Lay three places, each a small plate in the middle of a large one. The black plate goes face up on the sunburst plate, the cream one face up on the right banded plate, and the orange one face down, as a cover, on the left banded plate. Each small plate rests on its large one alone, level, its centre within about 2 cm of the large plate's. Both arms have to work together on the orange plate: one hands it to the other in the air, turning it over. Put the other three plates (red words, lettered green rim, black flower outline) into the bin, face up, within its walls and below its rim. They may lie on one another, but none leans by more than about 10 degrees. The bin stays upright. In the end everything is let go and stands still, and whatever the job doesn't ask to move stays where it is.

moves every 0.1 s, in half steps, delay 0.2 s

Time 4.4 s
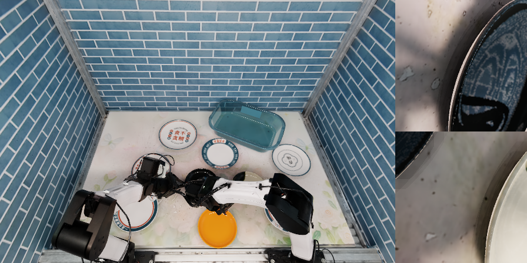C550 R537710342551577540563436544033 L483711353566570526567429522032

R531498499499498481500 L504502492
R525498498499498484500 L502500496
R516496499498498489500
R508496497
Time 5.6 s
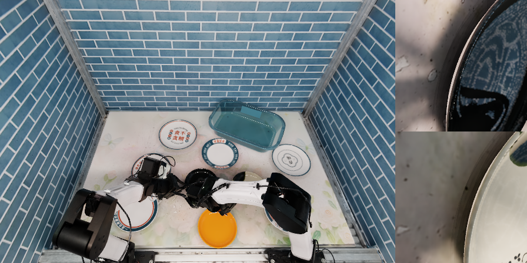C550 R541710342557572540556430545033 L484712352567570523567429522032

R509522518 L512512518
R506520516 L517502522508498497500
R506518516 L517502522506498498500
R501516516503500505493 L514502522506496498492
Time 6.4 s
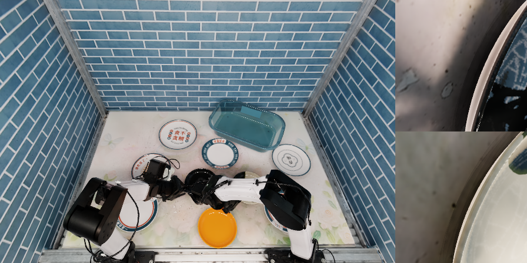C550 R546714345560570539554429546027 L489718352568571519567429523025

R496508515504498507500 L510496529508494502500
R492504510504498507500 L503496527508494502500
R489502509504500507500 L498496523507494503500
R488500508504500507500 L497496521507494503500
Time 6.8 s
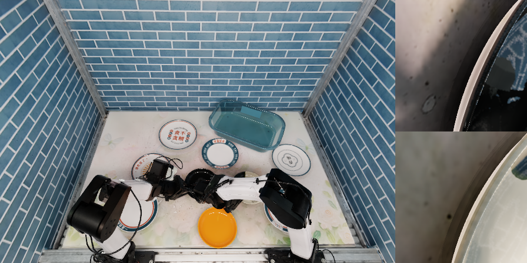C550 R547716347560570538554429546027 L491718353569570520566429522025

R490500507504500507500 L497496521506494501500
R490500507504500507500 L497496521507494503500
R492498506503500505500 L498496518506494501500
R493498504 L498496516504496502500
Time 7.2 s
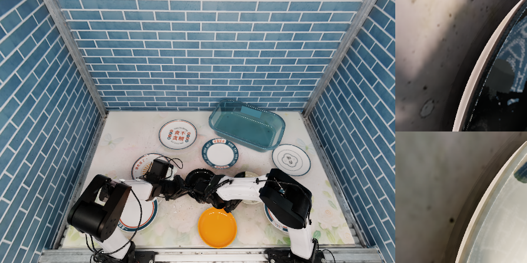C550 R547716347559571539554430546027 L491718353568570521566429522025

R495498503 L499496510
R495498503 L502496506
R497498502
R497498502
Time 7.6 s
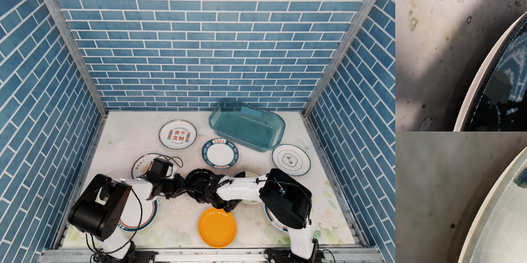C550 R546716347558571540555430545026 L491718355567570523567429522025

hold
hold
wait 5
R499498498500500500474
R499498498500500500474
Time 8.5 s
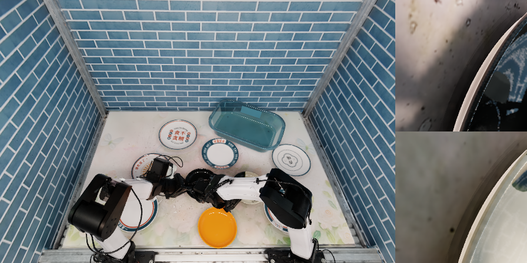C550 R546716348558571540555430545018 L490718355567570523567429522025

R499498498500500500492
hold
hold
hold
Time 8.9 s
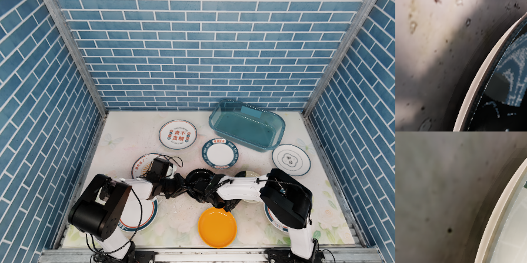C550 R546716348558571540555429545004 L491718355567570523567429522025

R502474496 L500500500500500500475
R504448495 L500500500500500500475
R527432482500510500497 L489486488500500500492
R552428473501518494497 L477474477
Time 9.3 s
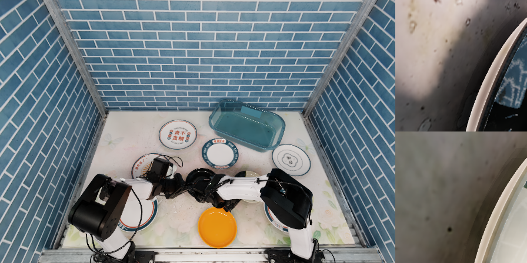C550 R546714348557572540557431545004 L491718355567571523567429522004

R563442465499522491497 L472468473
R582466457497528488497 L459460460
R595486451497534485497 L446464452
R605498445497536485497 L440464442
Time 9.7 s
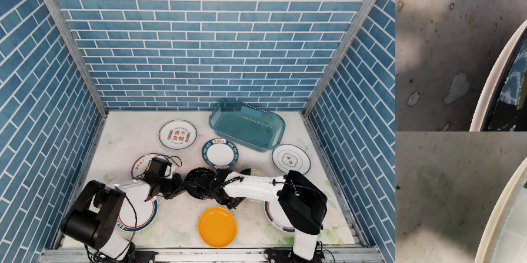C550 R550704345557573536562432538004 L488712353567570525567428521004

R605500442497538485497 L430470455496498501496
R601500442498538487497 L420482467494494502496
R599500444499538488497 L412492477491492501496
R585524451497532488497 L415500492489490502496
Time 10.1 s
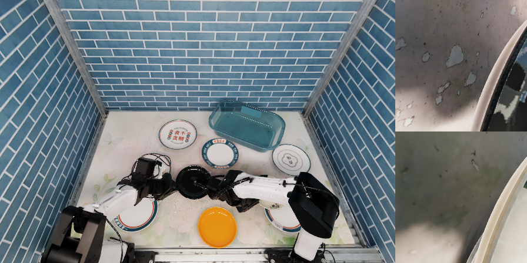C550 R564704338565572525567431527004 L477705350566569530565428523004

R572546457497526488497 L422498506494492502496
R559566463497520488497 L426492523498490501496
R541556475499514491497 L452496518
R524536486500510493497 L452500518499494498497
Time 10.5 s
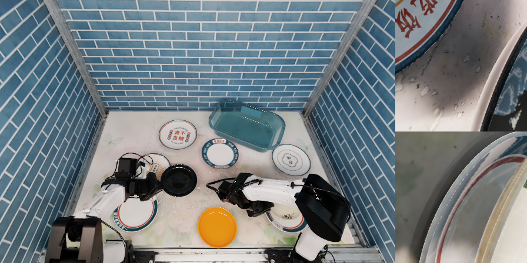C550 R575708331569571514568429518004 L462705352560572534564431533004

R514518493498506494497 L446500519498494497496
R514510493497502492497 L427498531499488498496
R518508491496502491497 L447496525501492497497
R519506489495502489497 L451500523501492497496
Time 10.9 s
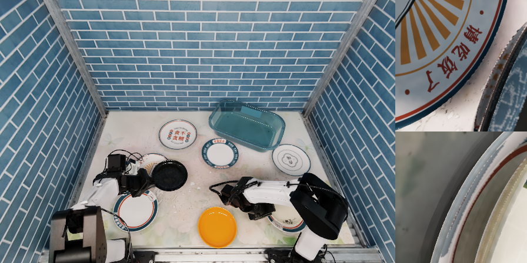C550 R576712331569572513570430514004 L452705357556574537562432540004

R519506489495502489497 L446504524499490498496
R516502492496500491497 L433506530499486498497
R511498495498500494497 L446504524499490498497
R506496498 L466518513
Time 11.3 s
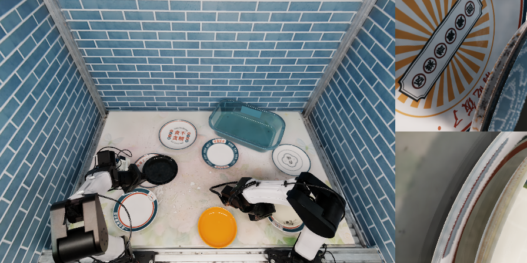C550 R577714330571570511568428515004 L442705362553574541559433545004

R504496499 L480530506501498497497
R504496499 L485536503
R504496499 L486534504
R504496499 L488532501
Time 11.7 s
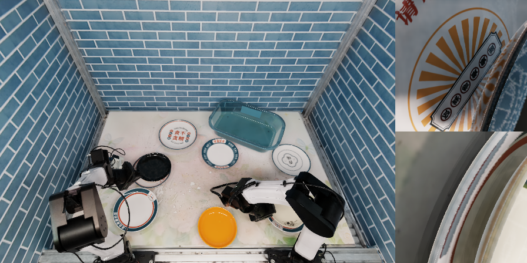C550 R578714329571569511568428514004 L437708364551575543558433547004

R503496501 L492530496501500497497
L494528494
L496526493
L493528493501498497496
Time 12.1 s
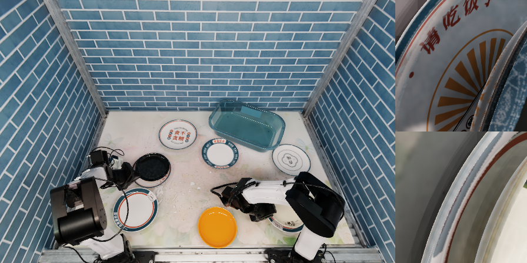C550 R578713329572569511567427515004 L436711366550575544558433547004

L493528490
L495522489
L498516489
L499512491
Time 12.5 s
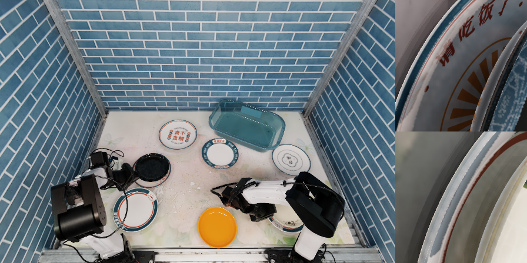C550 R578713329572568511567427515004 L435714366550574545558433547004

L499512488
L501512487
L501514487
L501512487
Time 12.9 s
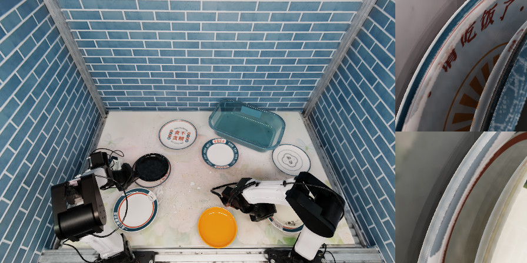C550 R578713329572568511567427515004 L434714367550574545558433547004

L502506492
L502500496
L503500498
L503500498
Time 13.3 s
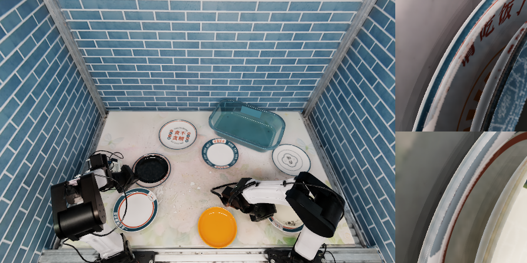C550 R578713329572568511567427515004 L434715365550574545557433547004

hold
hold
hold
R500500500500500500514 L502500499499500498514
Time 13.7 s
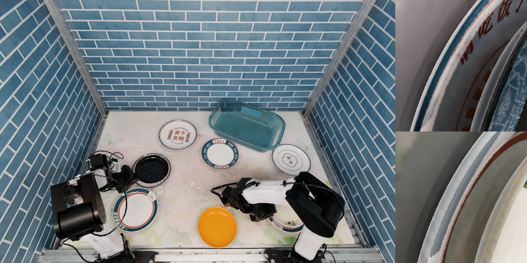C550 R578713329572568511567427515004 L434715365551574545557433547004

R500500500500500500509 L502500499497500499509
R500502500500500500506 L500502500497500499506
hold
hold
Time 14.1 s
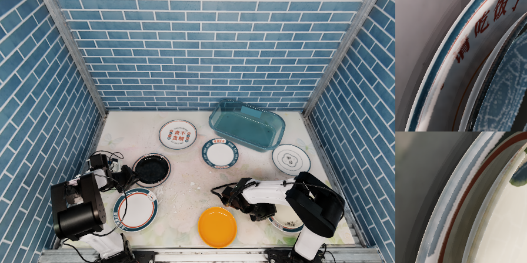C550 R578713329572568511567427515013 L435715365552573544556432547013

hold
hold
R493500500 L494496499
R489500498 L489496498
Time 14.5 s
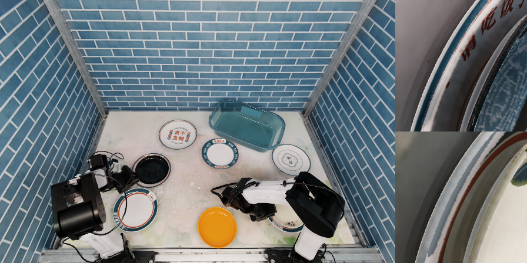C550 R578713329572568511566427515013 L435716365552574544556432547013

R482496498 L483492492
R474490498 L479486490
R469480497 L477476487
R468472492 L477466484
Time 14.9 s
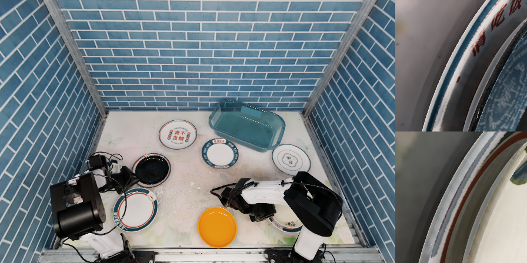C550 R577713329573567512566426515013 L433716363552574543556433549013

R473476496502508511500 L506456472503510505500
R478486503504514517500 L538448463505520504500
R485494503502516518500 L544454466504520502500
R481494511507518524500 L560466460501524502500
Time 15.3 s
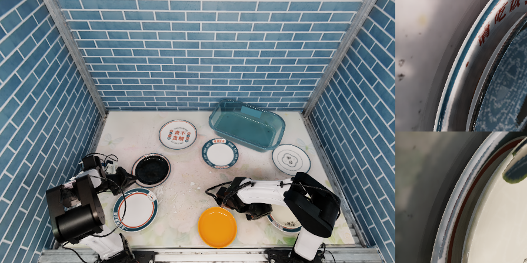C550 R573710330572568513567427513013 L432711361552574543557433547013

R477492515510520529500 L569476452497526499500
R471492522513520534500 L581478444497532499500
R471496517513516530500 L562484452497524499500
R467500519514516532500 L562492449497524499507
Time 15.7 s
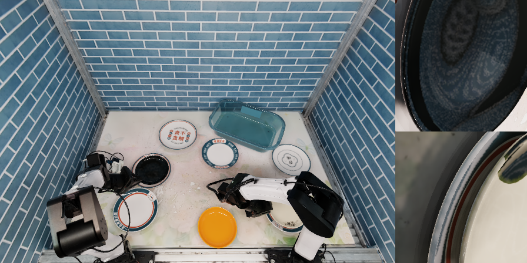C550 R574708331569572510572431506013 L441706356556574536564433538013

R465500523513518534500 L569500445497524499507
R462498530517522539500 L582502436497530499500
R463496527516518535500 L562500449498524501500
R461496528516516535504 L558500454498522501500
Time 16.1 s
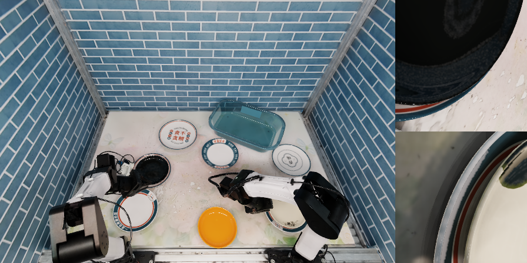C550 R573708333563577508578437497013 L453705350561574527569433528019

R459498529517516537500 L562502452498522501500
R458496535519520540500 L574504441498528501500
R459494532517516537500 L554502455498518501500
R457494533517516537500 L552502458498518501507
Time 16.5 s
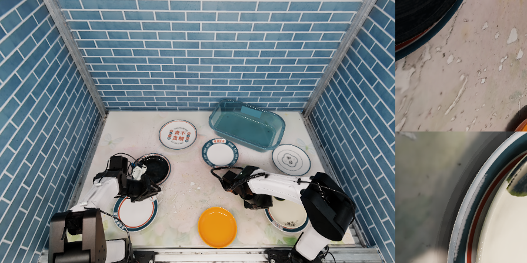C550 R572708336556583508583445488016 L464704343565574518572433517019

R456494534518516538500 L558504457498518501507
R453492538520518542500 L572504450498524501500
R456490534518514538500 L552504463499516503500
R457490536518514538500 L548504468501514502500
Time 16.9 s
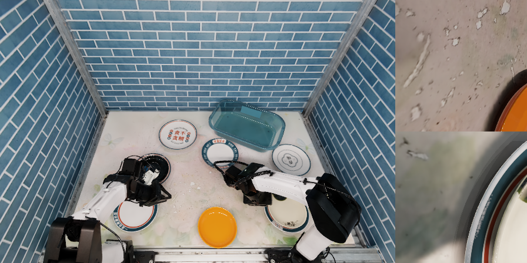C550 R570709338548587508586454479016 L475704336567574507573432507025

R455490537518516538500 L553506467502516503500
R454490543522518541500 L565506457502522503500
R456490539520514537500 L549506470502514503500
R454488540521514539505 L547506473503512505507
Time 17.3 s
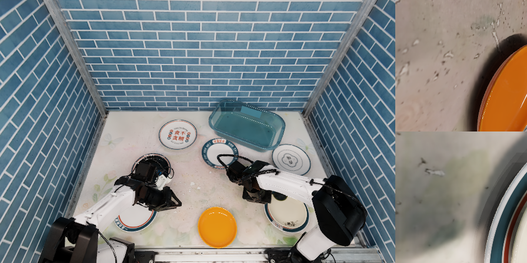C550 R568709341540591509589464471016 L486704329568573497573432497025

R456488539521514539505 L553508472503514505507
R456488542523516542500 L567508463503520505500
R459490537520512537500 L551506476502514503500
R457490540520516542500 L535528498
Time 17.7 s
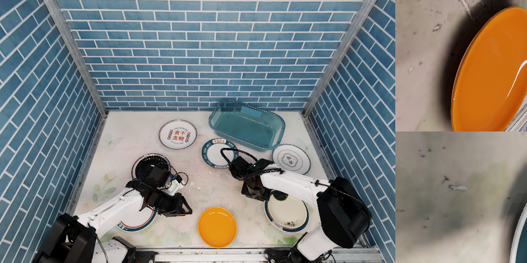C550 R566708344531594513589476462021 L495704321567573487572432487031

R452488547524518547500 L524548515508494502500
R448484556529522555500 L517544518508492502500
R444480561532522558500 L508532512507494503500
R439478567535522561500 L506508516509494499500
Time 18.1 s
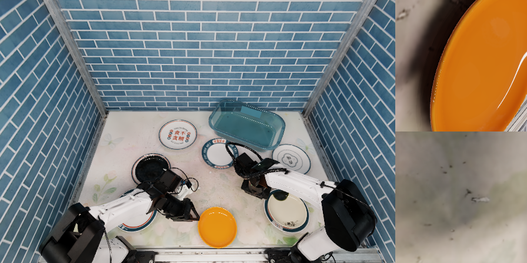C550 R565709347520597516587490452021 L500710319565574483572432486031

R436476569536520562500 L506502516509494499500
R435474572536520562506 L502504511506494501500
R433466576539518563506 L500506507505496504500
R432460581542518563505 L498506504
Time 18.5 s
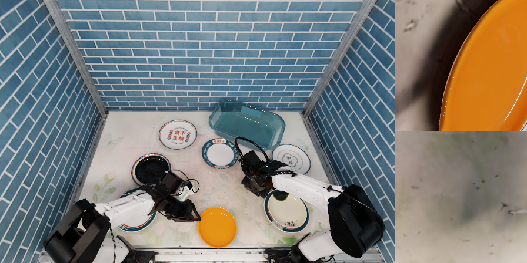C550 R561710352501597526579515440024 L501710321567573486572432485031

R432456581543516565500 L498506501
R433452583546516566500 L497504499
R432446586549514566500
R430440590550512565500
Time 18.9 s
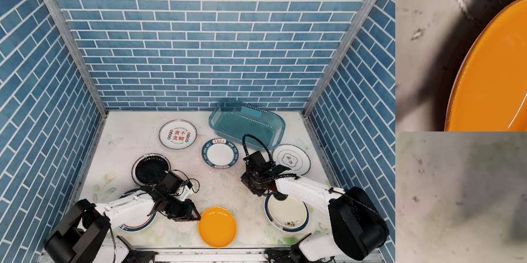C550 R557712357487593535568534435027 L500711321566574488573433485031

R429432593551510567500
R429428595554510567505
R433432590552508564505
R442434575546504551500
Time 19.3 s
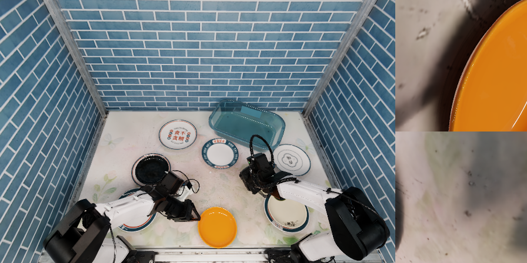C550 R552712365472582550551556435030 L500711321565575488573434485031

R451440564538500539500
R459444554534496530500
R465456545530494523500
R469464537527494518500
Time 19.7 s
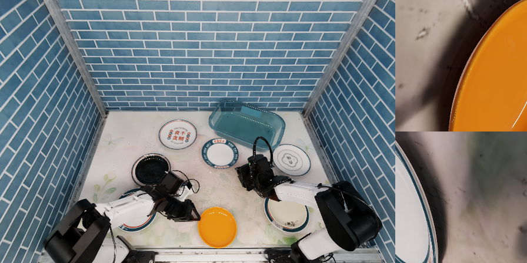C550 R548713370464573558539568438032 L500711321565575488573434485031

R470464534527492518500
R470464534525492517500
R470464534525492517500
R472462533524492518500
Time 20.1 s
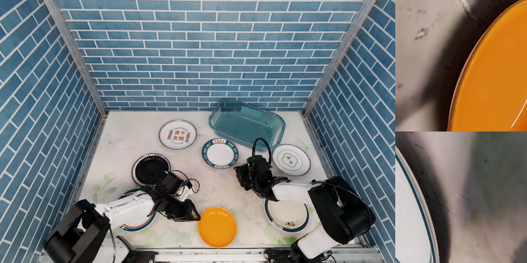C550 R548716371464573559538569438032 L500711321565575488573433485031

R472456530524492518500
R474452529523492516500
R474450529523492516500
R476450528523494516500
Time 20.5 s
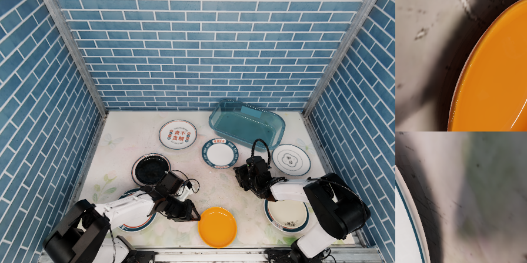C550 R547718372463572559538569439032 L500711321565575488573433485031

R474450527524494515500
R476450528524494515500
R476454525522494514500
R481458522519494511500
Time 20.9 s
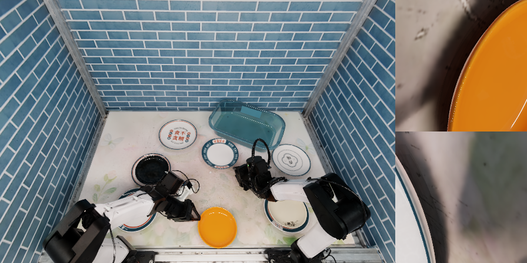C550 R546717372462570560537571440032 L500711321565575488573433485031

R486466519516496509500
R491474516513498506500
R495480511509498503500
R497488507
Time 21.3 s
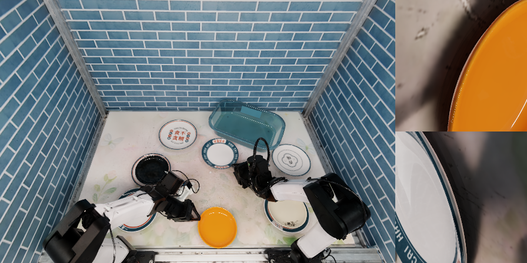C550 R544713375457565563535576445032 L500711321565575488573433485031

R499494503
hold
hold
hold
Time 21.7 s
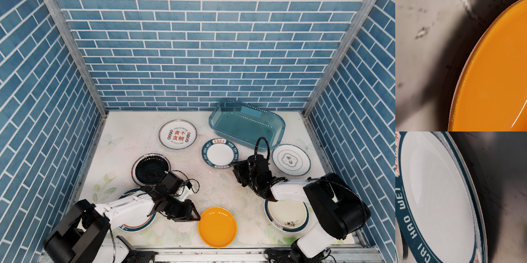C550 R544712376456563564534578447032 L500711321565575488573434485031

R501512504501502497500
R499526510
R501526512
R497534514
R495526518
R494518521
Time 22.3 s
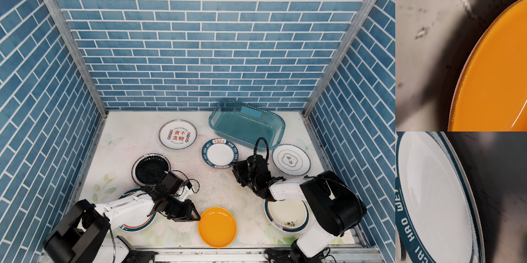C550 R543714376456563564535578448032 L500711321565575488573434485031

R492512524501502497493
R488502529503502498493
R486500533
R488506529
